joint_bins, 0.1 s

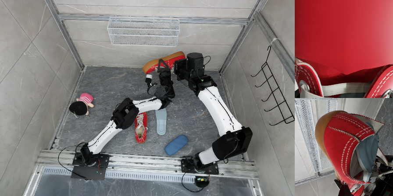R joints 20 85 87 -24 -3 89, 433 -137 363, 84 37 -39, -36 -14 -92, 0. L joints -52 148 118 77 -60 -63, 484 -71 309, 89 27 36, -41 16 90, 86. Camera -174 -27 938, 56 3 -83, 6 -100 0

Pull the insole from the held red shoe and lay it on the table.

128 128 128 128 128 128 0 128 128 129 129 128 129 123
